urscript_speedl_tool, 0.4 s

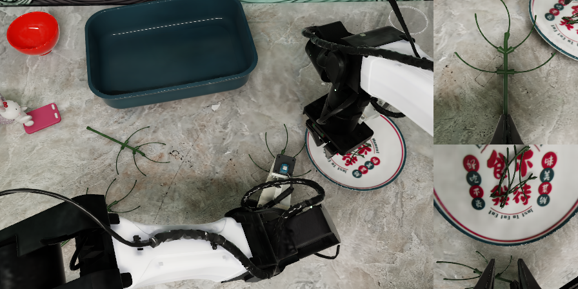R 191 636 316, 2 100 -5, 54 -5 -84, 26. L 90 684 227, 16 74 66, 96 3 -26, 4. Camera 716, -1 89 45, 100 1 0

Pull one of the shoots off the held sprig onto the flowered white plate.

speedl(in_tool([-0.033, 0.002, 0.005, 0.00, -0.01, 0.19]), a=5) # right
rq_move(185) # right
speedl(in_tool([0.002, 0.002, 0.000, 0.00, 0.01, 0.00]), a=5) # left
rq_move(255) # left
